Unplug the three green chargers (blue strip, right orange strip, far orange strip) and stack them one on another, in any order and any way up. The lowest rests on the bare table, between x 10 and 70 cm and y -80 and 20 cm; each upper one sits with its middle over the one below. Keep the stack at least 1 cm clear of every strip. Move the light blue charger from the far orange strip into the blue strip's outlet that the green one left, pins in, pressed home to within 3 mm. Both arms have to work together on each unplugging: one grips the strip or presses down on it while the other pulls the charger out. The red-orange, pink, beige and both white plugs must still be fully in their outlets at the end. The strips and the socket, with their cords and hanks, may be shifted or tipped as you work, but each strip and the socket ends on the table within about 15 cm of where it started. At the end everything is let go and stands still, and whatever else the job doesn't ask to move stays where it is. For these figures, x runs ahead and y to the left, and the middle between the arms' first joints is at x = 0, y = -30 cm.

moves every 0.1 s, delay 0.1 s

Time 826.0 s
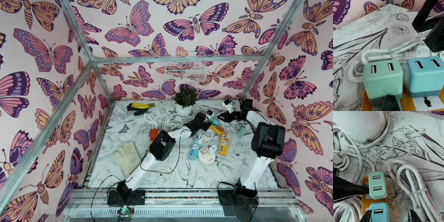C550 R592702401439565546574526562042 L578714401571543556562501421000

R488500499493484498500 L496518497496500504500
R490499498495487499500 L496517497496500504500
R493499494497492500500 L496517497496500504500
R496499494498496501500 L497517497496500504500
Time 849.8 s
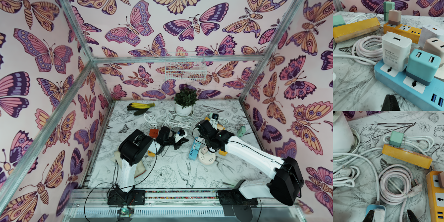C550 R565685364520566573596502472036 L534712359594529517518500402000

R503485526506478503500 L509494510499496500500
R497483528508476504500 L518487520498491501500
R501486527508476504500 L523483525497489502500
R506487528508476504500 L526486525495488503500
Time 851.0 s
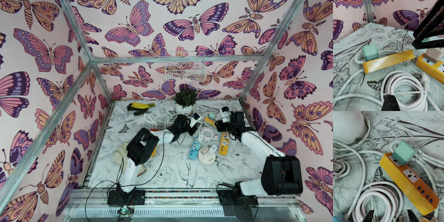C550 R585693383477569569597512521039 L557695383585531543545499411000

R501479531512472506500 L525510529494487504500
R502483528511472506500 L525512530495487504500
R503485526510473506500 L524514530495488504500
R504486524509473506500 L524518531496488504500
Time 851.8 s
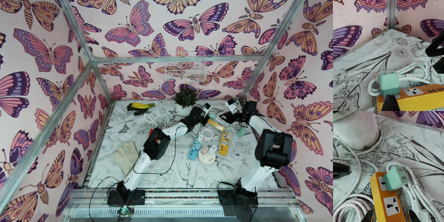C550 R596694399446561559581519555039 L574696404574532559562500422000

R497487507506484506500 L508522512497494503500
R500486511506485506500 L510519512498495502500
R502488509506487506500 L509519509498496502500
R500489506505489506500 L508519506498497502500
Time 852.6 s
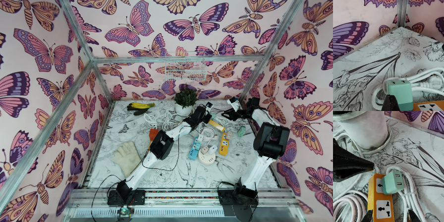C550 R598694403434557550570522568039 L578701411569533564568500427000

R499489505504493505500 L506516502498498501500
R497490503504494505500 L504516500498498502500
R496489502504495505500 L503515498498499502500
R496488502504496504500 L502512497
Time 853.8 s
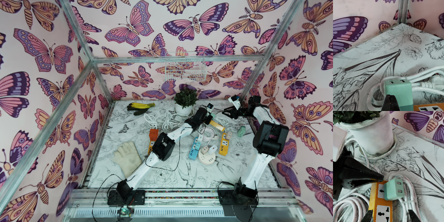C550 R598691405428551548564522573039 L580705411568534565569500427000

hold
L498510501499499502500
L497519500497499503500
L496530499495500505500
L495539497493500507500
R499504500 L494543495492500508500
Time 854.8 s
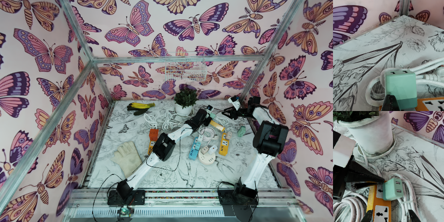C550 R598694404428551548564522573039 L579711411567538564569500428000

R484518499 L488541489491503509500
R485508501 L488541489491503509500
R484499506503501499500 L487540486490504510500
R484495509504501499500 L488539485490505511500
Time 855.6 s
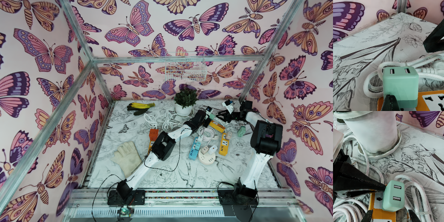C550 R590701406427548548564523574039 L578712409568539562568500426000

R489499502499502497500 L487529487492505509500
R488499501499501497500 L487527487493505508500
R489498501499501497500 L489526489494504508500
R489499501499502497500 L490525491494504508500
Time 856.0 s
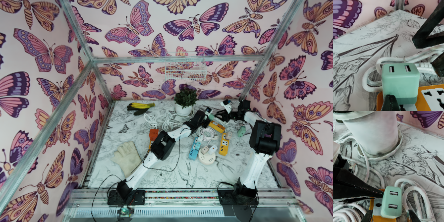C550 R587701406427549548564523574039 L577713407569540560566500425000

R492498500499502497500 L491524493494503508500
R495498500499502498500 L491524493493503508500
R497496499 L491523493493503508500
R498496500 L491523493493502507500
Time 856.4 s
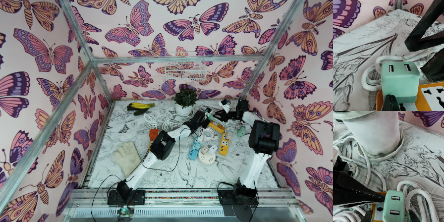C550 R586702407427550547564523573039 L577714407570540559565500424000

R498496500 L491522494494501507500
R498496499 L493520495495500506500
R498496499 L494517497496500505500
R498494499 L495517498496499504500
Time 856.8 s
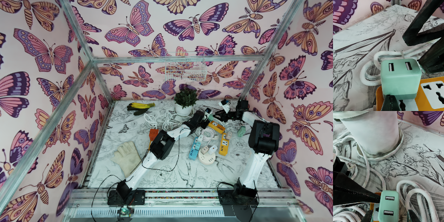C550 R585703406428551547565524572039 L576715406570543557563501423000

R499492500 L495516498496499504500
R500492500 L496515498497499503500
R500495500 L496514499497499503500
L496513499498499502500
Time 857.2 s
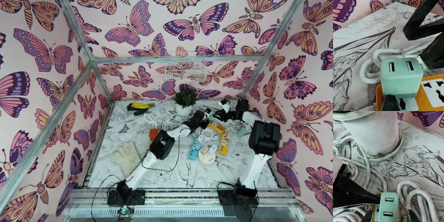C550 R585701407429551549565522572039 L576715405569544557563501423000

R500502500 L496513499498499502500
R500502500 L497513499498499502500
R500502500 L497513499497499502500
R500503500 L497513499497499502500
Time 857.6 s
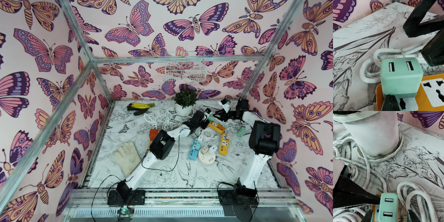C550 R585701407429551549565522572039 L576715405569544557563501423000

R500502500 L497513499497499502500
R500502500 L497512499497499502500
R500502500 L498512499498500502500
R500502500 L498512499498500502500
R500502500 L498512499498500502500
R500502500 L498512498497500502500
R500502500 L498512499497500502500
R500502500 L498512499497500502500
R497506499502499498500 L497515498497500503500
R495510498503499496500 L496517498497499503500
R492516499503499497500 L496517498496499503500
R492516501503500497500 L496517498496499503500
R494513505504500498500 L497517497496500503500
R498509505503501498500 L497517497496500503500
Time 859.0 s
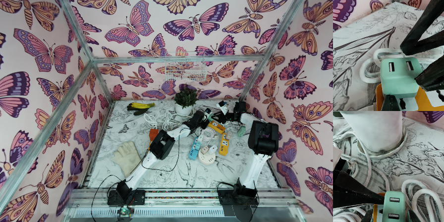C550 R582705405429552548565520574039 L576715405569544557563501423000

R499510505 L497517497496500503500
R498513504 L497517498496500503500
R497515503 L496517498497500503500
R496517503 L496517498497500503500
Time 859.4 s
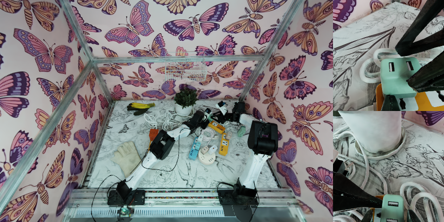C550 R582706406430551550565517574039 L576715405569544557563501423000

R497518502 L496517498497499503500
R498517502 L496517498496499503500
R499514502 L496517498496499503500
R500511502 L497517497496500503500
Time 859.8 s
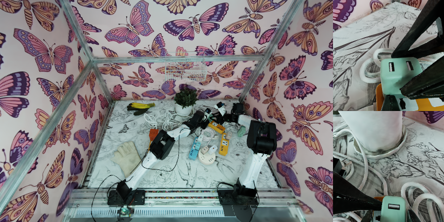C550 R581708407430552550565517574039 L576715405569544557563501423000

R500510501 L497517497496500503500
R500510500 L497517498496500503500
R500510500 L497517497497500503500
R499510500 L497517498497500503500
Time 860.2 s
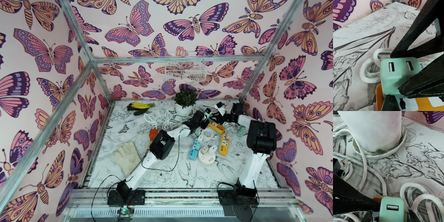C550 R581709407430551550565517574039 L576715405569544557563501423000

R499509500 L496517498497499503500
R500505500 L497517498496500503500
L497517498496500503500
L497517498496500503500
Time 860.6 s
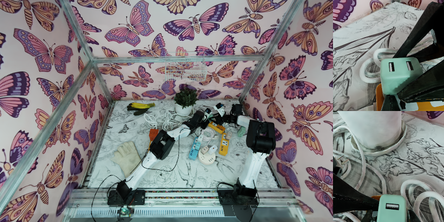C550 R581711407431552549566518573039 L576715405569544557563501423000

L497517498497500503500
L496517498497499503500
L496517498497499503500
R500499500501500500462 L497517498496500503500
R500499500501500500462 L497517497496500503500
R499500499500499500474 L497517498497500503500
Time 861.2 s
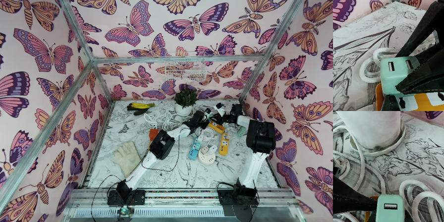C550 R581711407431552550566518573027 L576715405569544557563500422000

R500499499500499500474 L497517498497500503500
R500499499500499500474 L497516498497500503500
R499492502503499501490 L497517498497499503500
R498486504505498502490 L497516498497499503500
R497478505507497502490 L497517498497500503500
R496471507509497502490 L497517498497500503500
R497464507509497502490 L497516498497500503500
R497456507509497502490 L497516498497500503500
R500448510509497502490 L497517498497500503500
R502441513509497502490 L497517498497500503500
R502442513510496503490 L497517498497499503500
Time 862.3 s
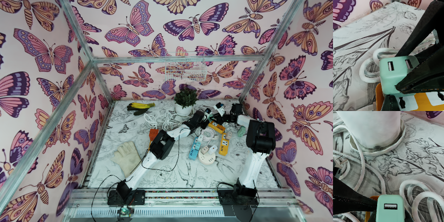C550 R581710407432555548566518572027 L576715405570544557563500422000

R499443512512496504490 L496518498497499503500
R498446512513496505490 L495521498496499504500
R498448512514496506490 L495522498496499504500
R498447512514496506490 L495522498496499504500
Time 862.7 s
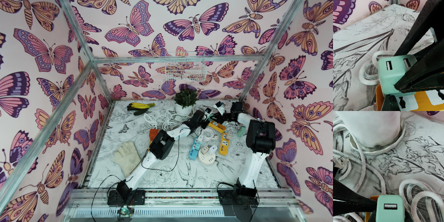C550 R581709407432557547566519572027 L576714405570543556562500422000

R498447512514496506490 L495522499496498504500
R498449512514496505490 L495522498496498504500
R497452511514496505490 L495523498496499505500
R497479501507498502490 L498513500
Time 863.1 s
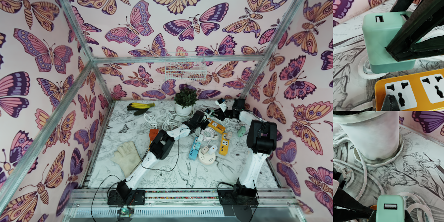C550 R582692413429545554563509577027 L575717405569546555563500422000

R496517493495500501490 L499512501
R498539493488501500490 L499511501
R500540494488502499490 L499511501
R502533496490502498490 L499511501
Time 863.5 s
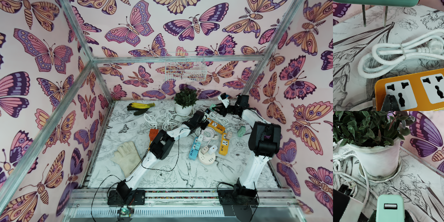C550 R581690412426542553562509578027 L575717404569547555563500422000

R502524497493502498490 L499511501
R503512500497502498490 L499511501
R502503501 L499511501
L499511501
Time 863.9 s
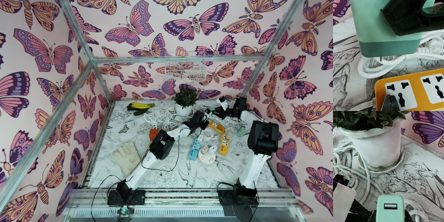C550 R581696410428546551563514576027 L575717404569547555563500422000

L499511501
L499511501
L499511501
L499510501
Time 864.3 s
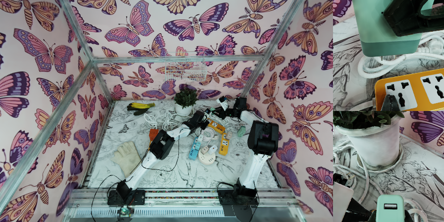C550 R581696411428547552564514576027 L575717404569547555563500422000

R500498501 L499511501
R500498501 L499511501
R500498501 L499511501
R500498501 L499510501
L499511501
R512493494498501494490 L501495502502499499500
R525488488496502488490 L503481503504500497500
R529485485495502486490 L504474504505500496500
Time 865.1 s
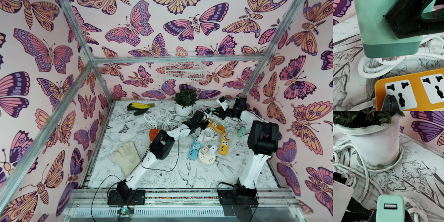C550 R582698409430550550564514576027 L575717404569547555563500422000

R537477483495502482490 L502464502505500496500
R539473478494501478490 L501455500505500496500
R528475480496500482490 L501455500505500496500
R528477476494499480490 L500445499505500496500
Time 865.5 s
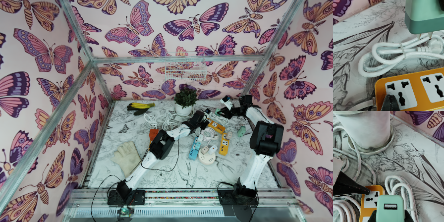C550 R594694407441564549567506574027 L574716404568549555563500422000

R529482472492498478490 L500435499506500495500
R534483471490497475490 L498429496508500494500
R536484470490497473490 L496424494510500492500
R525490474491497480490 L500425498512500490500
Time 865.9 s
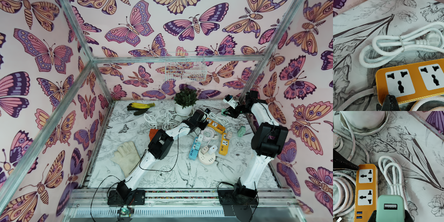C550 R602690402455578544566496575027 L570717400564557551563499422000

R514495479492498488490 L508419505515500487500
R506497484495498494490 L517403514519500482500
R504494489497499496490 L521394517521500480500
R503492493 L521394517522501480500
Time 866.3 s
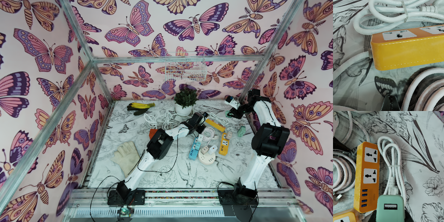C550 R605690398461584538564495576027 L566724397560564548564498423000

R503491494 L522394517522501480500
R502491496 L522396517521501480500
R501493497 L520404516520501481500
R501494498 L517421514517500483500
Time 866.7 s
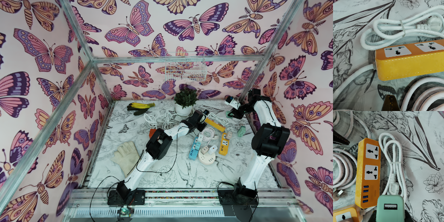C550 R606690397463585537564495577027 L569711399564556552563500423000

R509493494498499493490 L507443505513501487500
R518493489496497485490 L498466498508500492500
R524494485493495479490 L490485492504500496500
R526502481490495477490 L489494489
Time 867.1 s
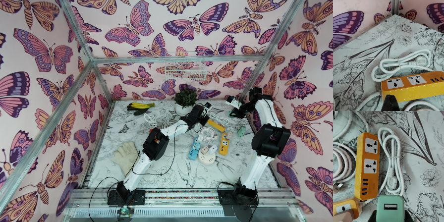C550 R610686396471589535561489578027 L569695399569545557564501423000

R525508478487494476490 L489497490501501499500
R524514478485493475490 L490496490500501499500
R523515479484492475490 L491496490
R521517481484491475490 L492496490500501500500
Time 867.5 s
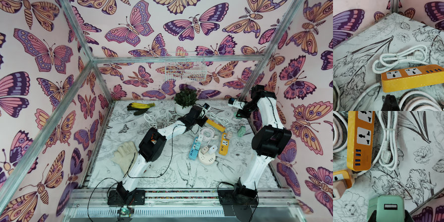C550 R618684390492596526554482582027 L565693395568547556563501423000

R519519483483490475490 L493498492499501500500
R519522483483490475490 L494501493
R519523485482490475490 L494506493497501502500
R519524485482489475490 L494510494497501503500
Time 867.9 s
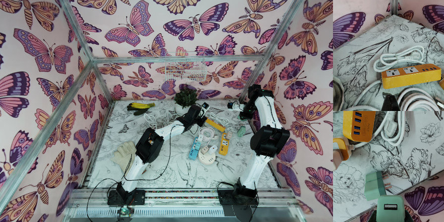C550 R623684385514598516541479589027 L563690393568546557563501423000

R517526485481489476490 L496510496497500502500
R515527485481489478490 L497510497
R512523489484491483490 L498508498
R511521492485491484490 L499508498
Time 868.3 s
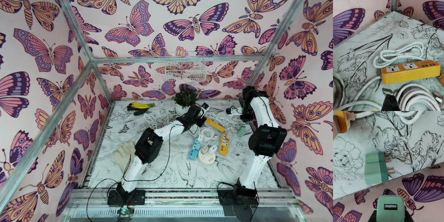C550 R627687382532595506528484595027 L562690393567548556563501423000

R510520493485491485490 L499509498
R508522493485491485490 L499509498
R506525494482488485490 L500507499
R506526495480486484490 L501502500
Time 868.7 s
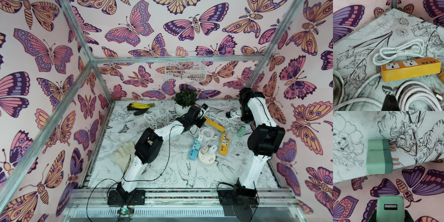C550 R629688380543590501518490598027 L561693392567550555563501423000

R505523497484489488490 L501499502
R504521497487493492490 L501499501
R504518497491496495490
R503518498492497496490
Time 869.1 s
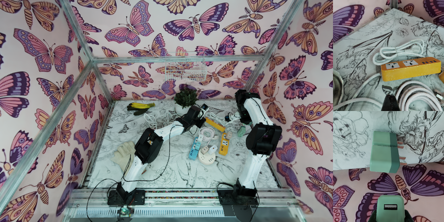C550 R630689380550587498509497599027 L562692392567549555563501423000

R502518498493498497490
R501518498493499497490
R500516498494499498490
R499511499496499498490
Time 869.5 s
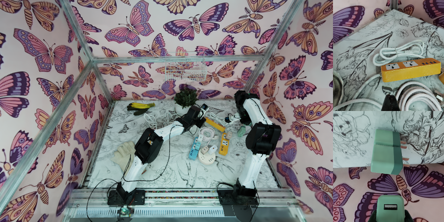C550 R631693379552585495508501600027 L562692392567549556563501423000

R499504500
R500500501
R500499501
hold
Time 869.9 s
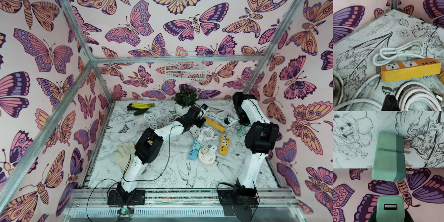C550 R630694379553585494507503600027 L562692392567549555563501423000

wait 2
R499505500
R497509499
R496513499
R497509500
R498506502
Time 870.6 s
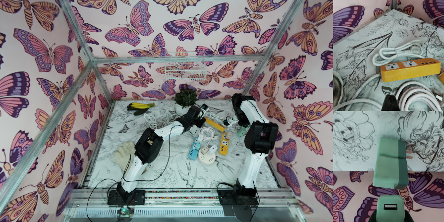C550 R629697378553585493507504600027 L562692392567549555563500423000

R500506502
R500506500
R500507500
R500507500
